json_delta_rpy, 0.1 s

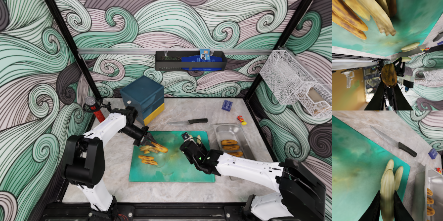R 287 -88 89, 71 -2 -70, 36 -84 40, 25. L 279 119 144, -20 -75 -63, 88 -42 23, 15. Camera -58 58 799, 65 0 -76, 0 -100 0

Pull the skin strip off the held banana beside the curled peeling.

{"right": {"position": {"x": 6.1, "y": 4.4, "z": -1.7}, "rotation": {"roll": 0.9, "pitch": 1.4, "yaw": -2.4}, "grip": 0.25}, "left": {"position": {"x": -1.2, "y": 11.7, "z": -8.0}, "rotation": {"roll": 1.3, "pitch": 1.0, "yaw": 2.4}, "grip": 0.14}}
